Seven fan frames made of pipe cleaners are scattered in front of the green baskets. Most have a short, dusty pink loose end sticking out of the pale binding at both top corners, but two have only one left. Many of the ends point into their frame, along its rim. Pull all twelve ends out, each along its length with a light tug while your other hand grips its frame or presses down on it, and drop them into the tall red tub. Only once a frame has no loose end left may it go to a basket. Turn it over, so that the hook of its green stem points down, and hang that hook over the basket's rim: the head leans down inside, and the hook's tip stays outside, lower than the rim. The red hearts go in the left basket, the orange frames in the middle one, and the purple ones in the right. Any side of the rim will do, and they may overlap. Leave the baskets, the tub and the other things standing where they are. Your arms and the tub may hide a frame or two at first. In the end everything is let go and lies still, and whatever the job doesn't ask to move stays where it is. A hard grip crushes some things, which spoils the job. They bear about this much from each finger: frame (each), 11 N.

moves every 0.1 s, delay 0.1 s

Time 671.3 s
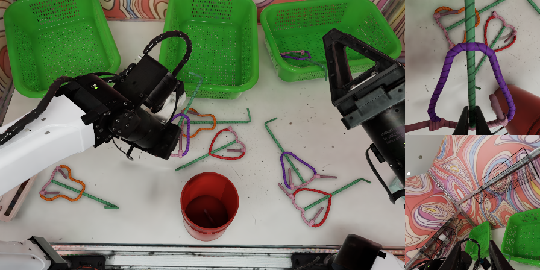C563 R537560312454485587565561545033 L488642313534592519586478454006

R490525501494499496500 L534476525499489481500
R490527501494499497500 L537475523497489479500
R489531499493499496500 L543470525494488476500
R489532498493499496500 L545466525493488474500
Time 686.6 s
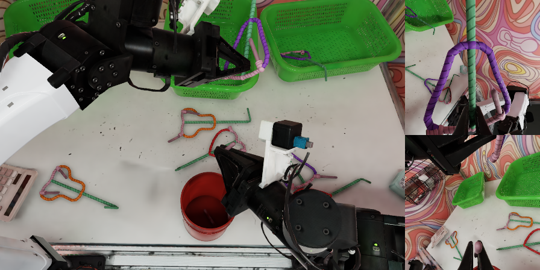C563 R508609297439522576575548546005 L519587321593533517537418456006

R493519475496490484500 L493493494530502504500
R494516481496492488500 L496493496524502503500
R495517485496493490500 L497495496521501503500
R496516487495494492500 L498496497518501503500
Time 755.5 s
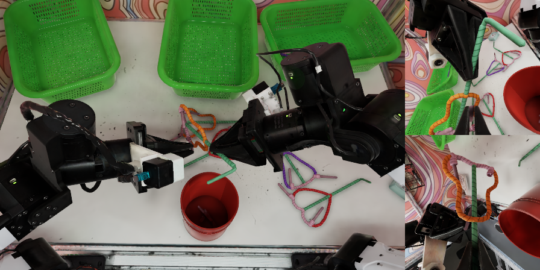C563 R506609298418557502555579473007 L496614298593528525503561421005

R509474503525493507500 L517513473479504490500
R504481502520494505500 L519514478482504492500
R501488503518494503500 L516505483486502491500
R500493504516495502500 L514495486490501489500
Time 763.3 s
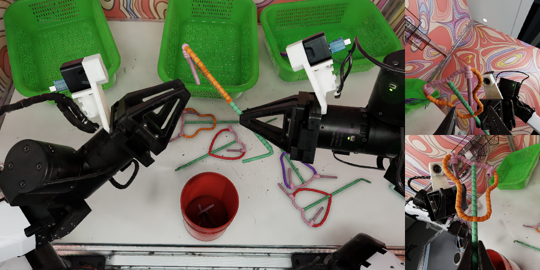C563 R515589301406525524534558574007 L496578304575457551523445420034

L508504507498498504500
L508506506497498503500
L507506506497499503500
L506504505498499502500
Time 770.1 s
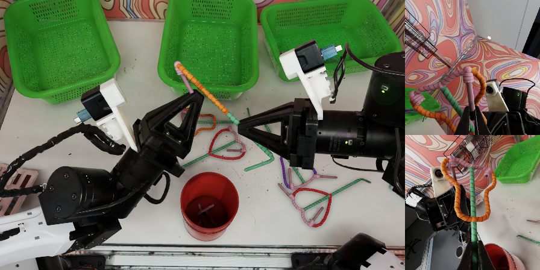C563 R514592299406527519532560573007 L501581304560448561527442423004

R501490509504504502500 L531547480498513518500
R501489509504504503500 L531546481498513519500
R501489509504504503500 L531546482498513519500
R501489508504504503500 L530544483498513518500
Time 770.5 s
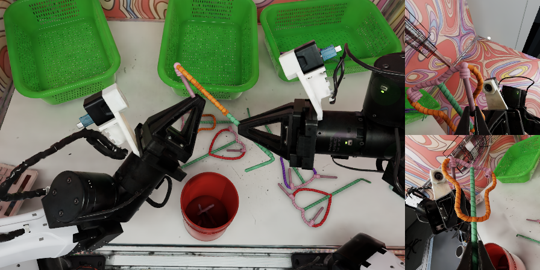C563 R514592299406528519533560573007 L502582303560448560527442423004

R501489508504504503500 L530544484497513518500
R501490508504504503500 L529544484497513518500
R501490507504503502500 L529544484497513517500
R501492506503503502500 L529543484498513517500
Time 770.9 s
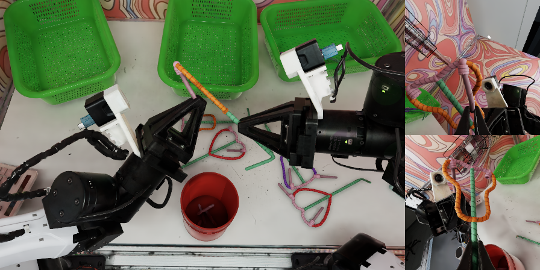C563 R514591299406527520533560573007 L502582303561448560527442423004

R501493505502502502500 L528543484498513517500
R501494504502502501500 L528542484498513517500
R500499498 L521536488498509514500
R499507489496495498500 L507514497500503506500
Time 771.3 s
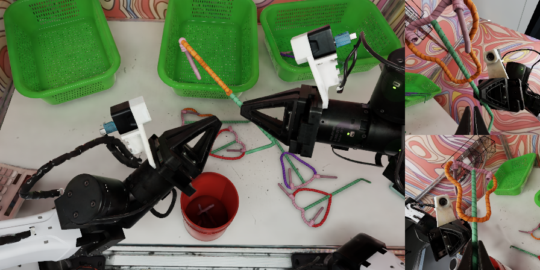C563 R515587304407522529537556575007 L509593299573459555527444422003

R499510488494494497500 L499499500
R499511488494495497500 L496494501501499497500
R499511489494495497500 L495493502501498497500
R500509492496497498500 L495493502501498497500
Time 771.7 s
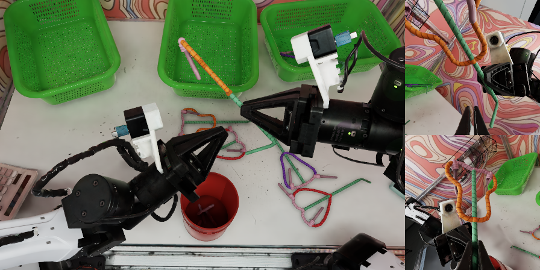C563 R515588303407522528536557574007 L511596297577463552527445421003

R500506495497498498500 L495494502501498497500
R500504497 L496495502500499497500
R500502498 L497496501
L498499502
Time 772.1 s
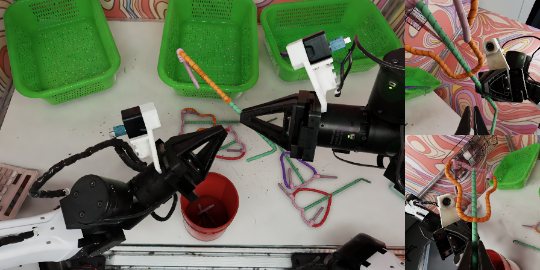C563 R515590302406525525535559573007 L510595297576461552526445421003

L498500502
R500498500 L498500502
R500498500
R500498500
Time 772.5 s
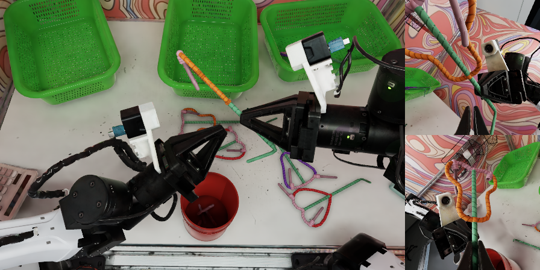C563 R515590302407526525535559573007 L510594297576461552526445421003

hold
R500498500
hold
hold
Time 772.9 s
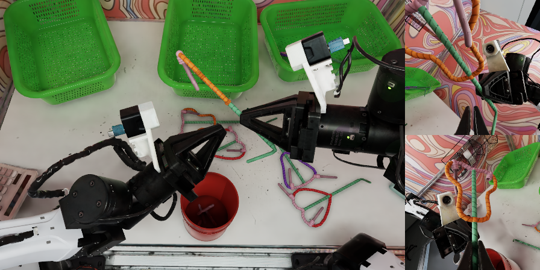C563 R515590301406526524535559573007 L510594297576460552526444421003

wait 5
L493495502498500498531
L484488504496500496531
L476481506495500493518
L473479507493501492500
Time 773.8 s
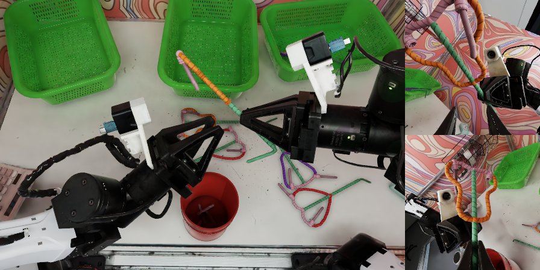C563 R515590301406525524535559573007 L506591299573459554525442422033

L477484507492503493500
L481488506491505495500
L487491504491505496500
L490491503492506496500
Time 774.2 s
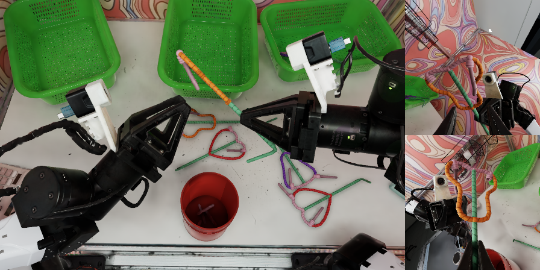C563 R515590302406525525535559573007 L495583302567455559520435427034

L498494501495506498500
L503495500497505499500
L507495498499505500500
L506493497500504500500
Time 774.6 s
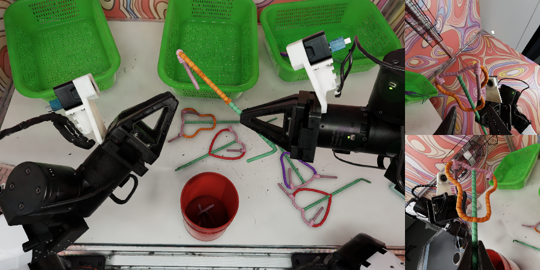C563 R515589302406525525535558573007 L492583303567457560518430431034

L505491497501503499500
L504490497502503499500
L503490497502502499500
L503494498
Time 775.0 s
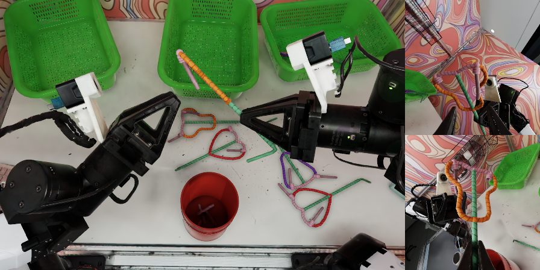C563 R515589302406525525535558573007 L493582303568457559516430430034

L502498499
L502501499
hold
hold
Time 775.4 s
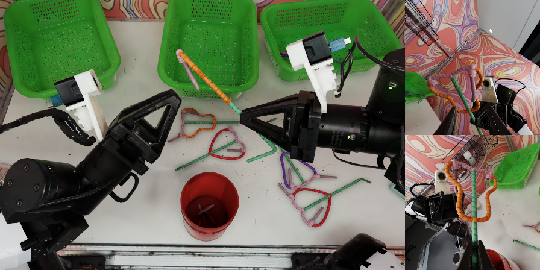C563 R515589302406525525535558573007 L493581303568456558515431430034

hold
L505499502500500499500
L510497504500501498500
L512493505500501496500
L509489504501500495500
L502485501502500494500
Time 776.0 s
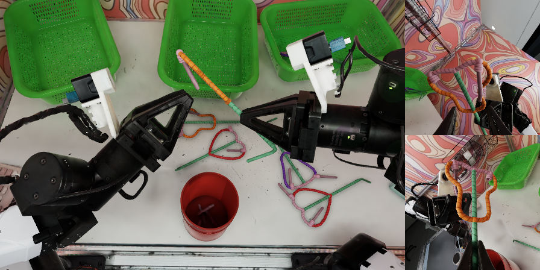C563 R515589302406525525535558573007 L498583305570459558516430431034

L499485502502499494500
L499486503501499495500
L500489504501498496500
L500490504500498496500
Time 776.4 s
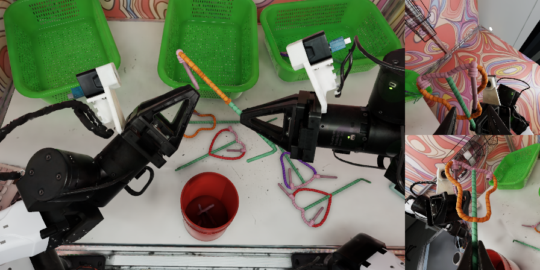C563 R515589302406525525535558573007 L499580305570457557514430430034

L500492505500498496500
L500492504500499497500
L500491504501499497500
L498492503501499497500
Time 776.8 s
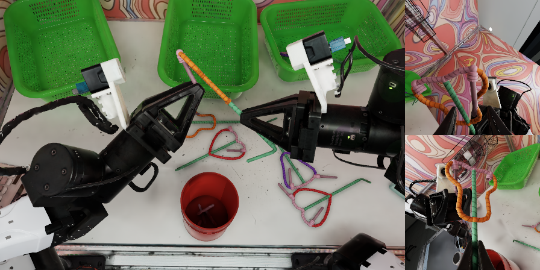C563 R515589302406525525535558573007 L501579306570456557514430430034

L498494502500498497500
L497495501500499497500
L496495501500499497500
L496495501500499497500
L496495501500498497500
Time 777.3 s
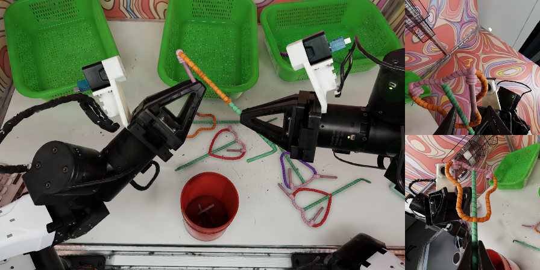C563 R515589302406525525535558573007 L501579306570456557513430430034

L497495501501499497500
L497496501
L498497501
hold
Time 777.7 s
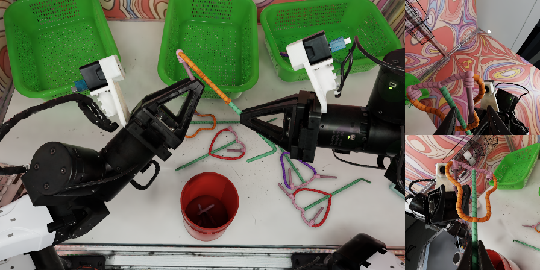C563 R515589302406525525535558573007 L501578306568454557512430430034

hold
hold
hold
L501501500499500501472
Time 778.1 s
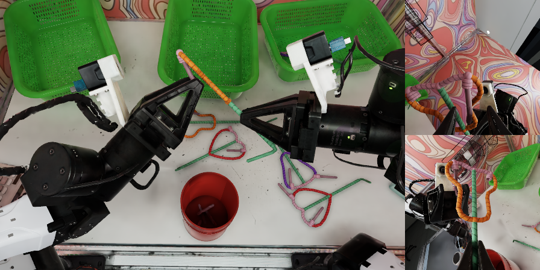C563 R515589302406525525535558573007 L500577306568454557511430429034

L501501500499500501472
L500501500499499501486
hold
hold
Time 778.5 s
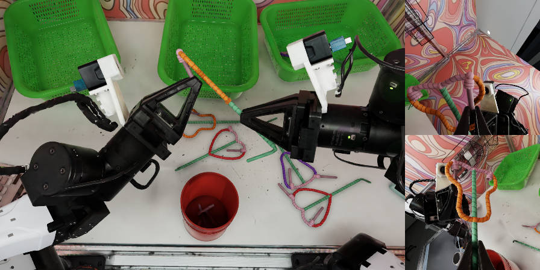C563 R515589302406525525535558573007 L500577307568454557512430430005

hold
hold
hold
hold
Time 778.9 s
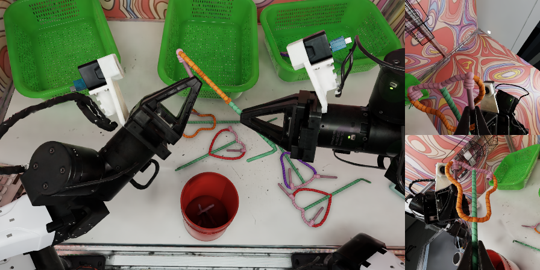C563 R515589302406525525535558573007 L500577307568454558512430430005

hold
hold
L503504498
L505508496
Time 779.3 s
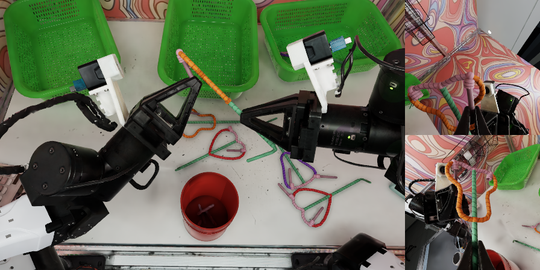C563 R515589302406525525535558573007 L500577307568455558513430430005

L508513492
L511518490
L513523487
R500501502 L516526486501504502500
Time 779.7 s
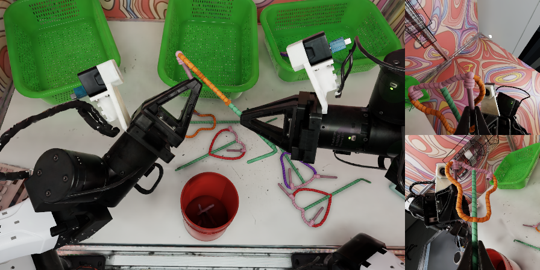C563 R515589301406525524534559573007 L500577306564453561513429431005

R500499503 L517528486501505504500
R500498504 L518526487501506505500
R500496505503501501500 L519527486500507507500
R500496505503501501500 L521528485500508508500
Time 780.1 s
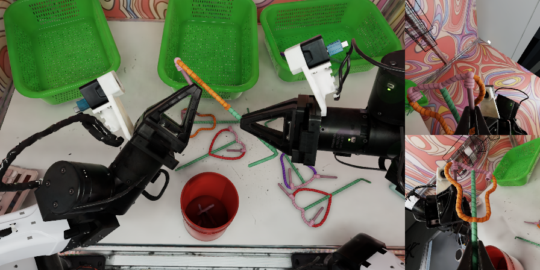C563 R515590300406527522534560572007 L500579305559449563513429430005

R499496505503501501500 L522530484499509509500
R499496504 L524533484499509510500
R499496504 L526535484499510511500
R500496505 L527536484499510511500
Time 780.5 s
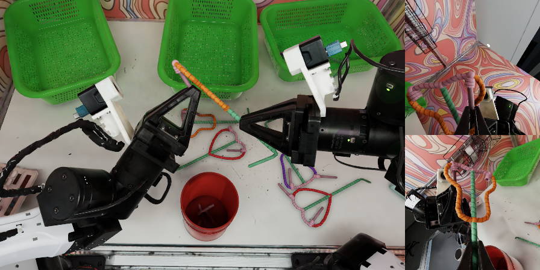C563 R515590300406526521533559573007 L500579304556447564512429430004

R500496505 L527535485499511512500
R500496505 L528535485499511514500
R500496505501502502500 L528535485499512514500
R500496505501502502500 L528535485499512514500
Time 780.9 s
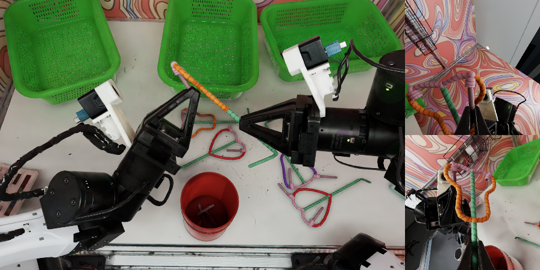C563 R515590300406527521533559574007 L500579304554445564511429430004

R500496505501502502500 L528535486499512515500
R500496505502502502500 L528535486499512515500
R500496505501502502500 L528535486498512515500
R500496505501502502500 L528535486498512515500
R500496505501502502500 L530538484498512515500
R500496505501502501500 L531539483499512514500
R500496505501502501500 L532541482499512514500
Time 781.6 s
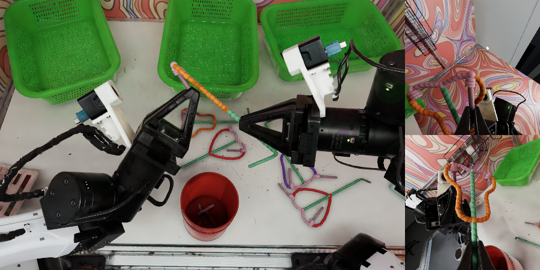C563 R515590299406526521533559574007 L500579304554445564511429430004

R500496506502503501500 L534543481499512515500
R500496506502503501500 L535544480498513516500
R501495506502503502500 L537545479498513517500
R501495507502503502500 L537545480499514518500
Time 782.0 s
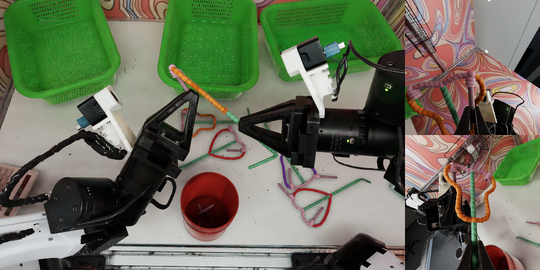C563 R514591299406527520532559574007 L499579303550443565509429430004

R501496508502504502500 L538545481499514519500
R501496508502504501500 L538545482499515520500
R501495508502504502500 L538544482498515520500
R502495508502504502500 L538544482498515520500
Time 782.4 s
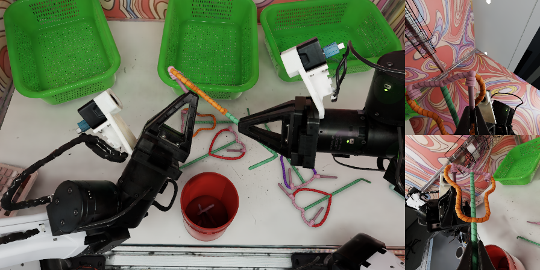C563 R514591299406527519532560574007 L499579303549442565509429430004

R502495508502504502500 L538544482499515520500
R501495508502504501500 L538544482499515521500
R501495508502504501500 L538544482499515520500
R501495508502504502500 L538544482498515520500
R502495508502504502500 L540546481498515520500
R501495508502504502500 L541548480498515521500
R501495508502504501500 L542549480499515521500
R502495508502504501500 L543551479499515521500
